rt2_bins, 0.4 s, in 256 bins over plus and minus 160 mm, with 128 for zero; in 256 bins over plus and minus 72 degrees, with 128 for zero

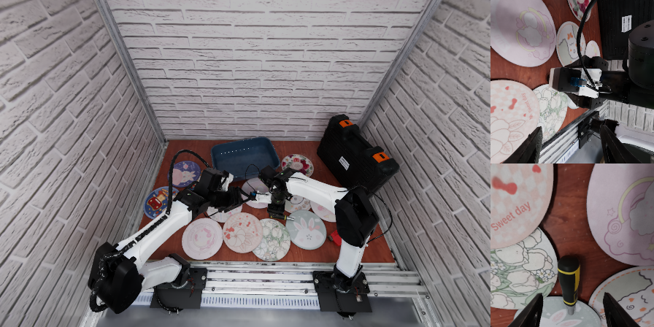R 270 -68 75, 3 3 -100, 98 -20 3, 59. L 240 70 196, 27 -75 -60, 1 -62 78, 58. Camera -127 59 886, 63 1 -78, 2 -100 1

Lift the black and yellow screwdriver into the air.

0 129 128 128 128 128 128 100 129 129 128 128 128 128 101
